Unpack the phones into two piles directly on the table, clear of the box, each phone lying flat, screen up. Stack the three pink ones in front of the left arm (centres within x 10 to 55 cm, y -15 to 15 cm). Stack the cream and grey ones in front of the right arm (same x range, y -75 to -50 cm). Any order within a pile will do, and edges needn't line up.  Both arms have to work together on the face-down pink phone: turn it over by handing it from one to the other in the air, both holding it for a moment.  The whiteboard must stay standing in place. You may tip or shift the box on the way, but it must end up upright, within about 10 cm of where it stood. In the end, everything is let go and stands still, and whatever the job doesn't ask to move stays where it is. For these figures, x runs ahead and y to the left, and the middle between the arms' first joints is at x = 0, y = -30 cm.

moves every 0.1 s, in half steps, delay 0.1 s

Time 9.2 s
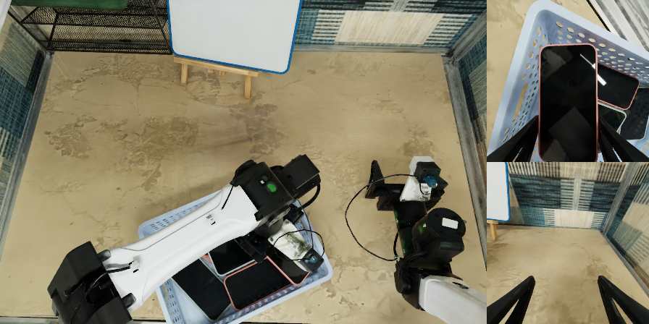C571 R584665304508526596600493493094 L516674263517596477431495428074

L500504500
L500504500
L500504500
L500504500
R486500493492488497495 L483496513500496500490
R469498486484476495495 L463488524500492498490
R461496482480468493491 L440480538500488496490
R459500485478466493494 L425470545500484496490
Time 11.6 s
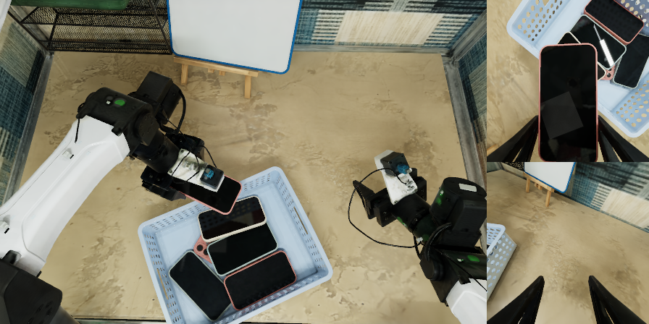C571 R566664297468558575587488547066 L474662293534593485458501409075

R456504475479466491500 L434498528496490492490
R465504478484474493500 L447498521496492494490
R466510474482474493494 L447506525496492496490
R464512470479472491494 L450514529494492494490
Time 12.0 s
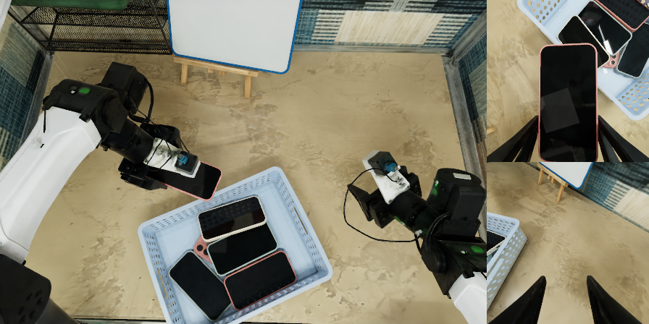C571 R561663295463565567580487558060 L464661299537592489464503407075

R460508472479468489500 L440522536494490492490
R466504476484474493500 L450526527492490495490
R466506472483472491493 L453548523490492497490
R466510470481472489493 L461560522492494495490
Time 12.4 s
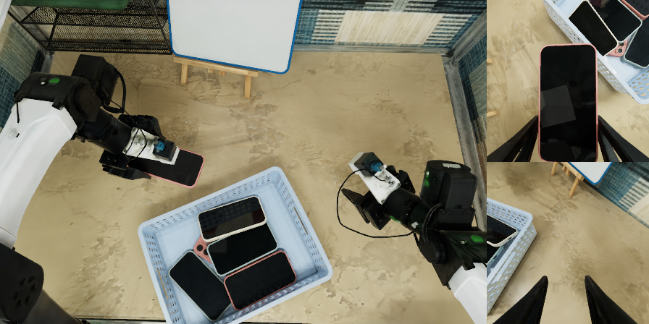C571 R556663293459571558572486568054 L454662304540591492471505405075

R460508470481468487500 L460576529492492493490
R470506474485476491500 L467566520492494495490
R474508472483474487494 L469580516492494497490
R472510470483472485494 L479590509492496497490
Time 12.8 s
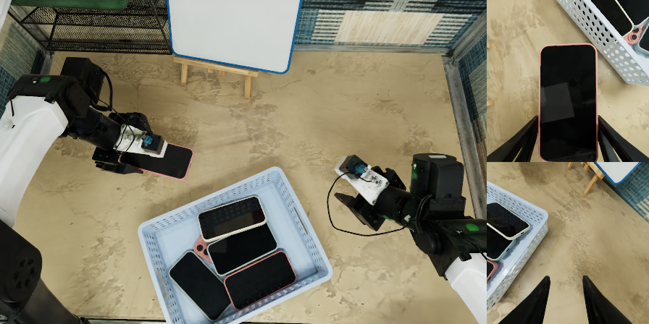C571 R551663291456576549562487577048 L448668309542590494475506403075

R468508472483470483500 L481596509492496495490
R464508466481466479494 L481604509490496497490
R462510462478462473494 L479604511492494497490
R459510458478458469491 L488592505494496496490
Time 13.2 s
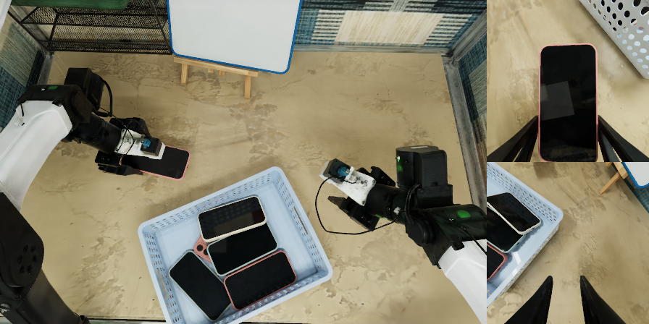C571 R545663289456581538549486586040 L444679311543590494476505403074

R461512456480456467494 L496582498494498496490
R465514452480456465491 L502564494494500496490
R467516452480456465494 L504554494492500497490
R469516452480456463491 L503544490492500497508
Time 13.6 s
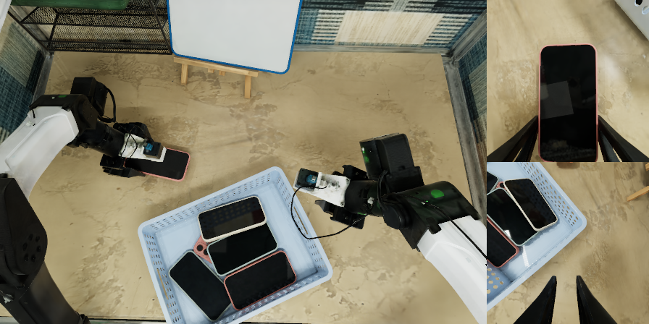C571 R538663286461588526530485594031 L443687313544590495477506403074

R471516454480456463494 L501540486490500497500
R473518454480456463491 L501536482488498499519
R473520452480456463493 L501534482488498499519
R475524451482456461491 L501534480486498499512
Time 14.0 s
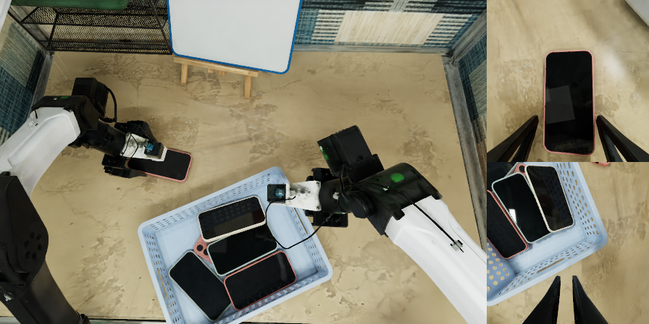C571 R528665282472595513503487599018 L444688314545589497477508403087

R475526449484456461494 L499536478486498501500
R477536453487456459494 L497534480486498501500
R481542455490458461500 L497526482490500501500
R494536464492468468500 L498512492
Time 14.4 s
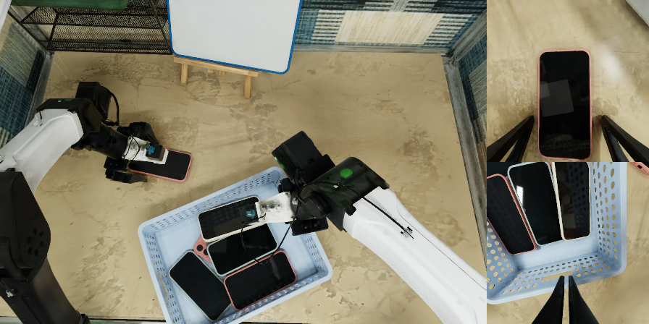C571 R520669277485599505478492597007 L444691312545589494477505403093

R504536472492478474495 L498508494
R511532479495484480495 L498508494
R509534481493486484500 L498508494
R507538480493488486500 L498508494
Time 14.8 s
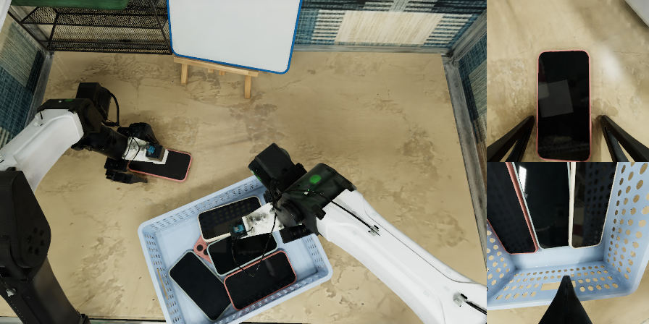C571 R518674275494600505467493594000 L444691312546589493477504403093

R509538477491490487500 L498508494
R508536475491490487500 L498508494
R509534477491490487500 L498508494
R508534475491490487500 L498508494
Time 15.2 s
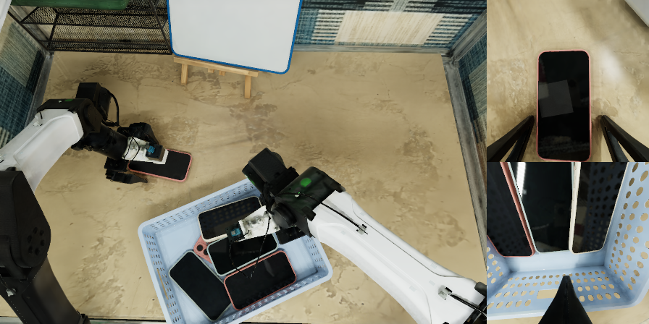C571 R517677275496600506464493593000 L444691312546589493477504403093

R510534475491492487500 L498508494
R512528475491492489500 L498508494
R515522477489494489500 L498508494
R515516477489496489500 L498508496
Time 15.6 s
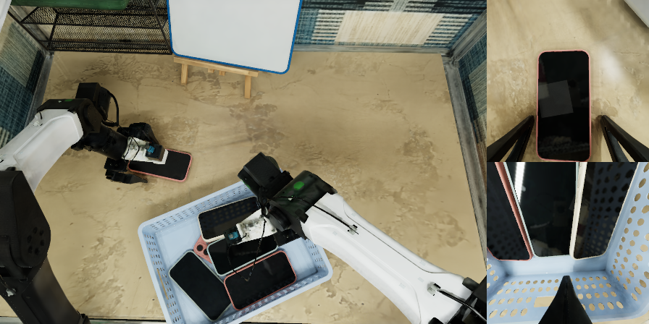C571 R516680275497600506462493592000 L444691312546589493478504403093

R515516477489496491500 L498508496
R515514477489496491500 L498508496
R515514477489496491500 L498508496
R515512477489496491500 L498508496
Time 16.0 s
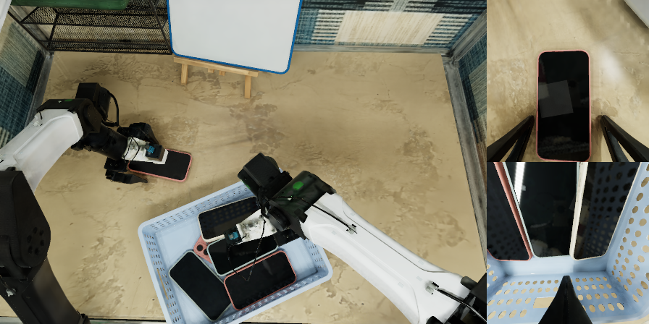C571 R516680274498600506461494592000 L444691312546588493478504403093

R513510481492498493500 L498508496
R511506485494498494500 L498506496
R507502492 L498506496
R504500498 L498508496
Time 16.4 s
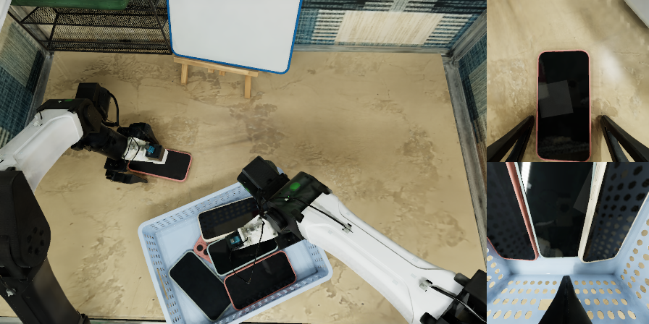C571 R518682272501600502460499592000 L444691312546588493478504403093

L498508496
L498506496
L498508496
L498506496
R500518504504500494500 L498480496
R502538508507502488500 L498452496
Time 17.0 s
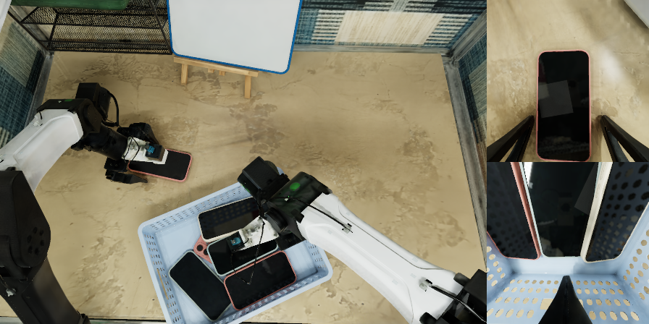C571 R518682272502600501459500591000 L444691312546588493478504403093

R502548508507502490500 L493426482498492502500
R500550508508502494500 L491400477502486500500
R497538512508504500500 L489386477506480500500
R491526515508504501500 L482382461510470497500
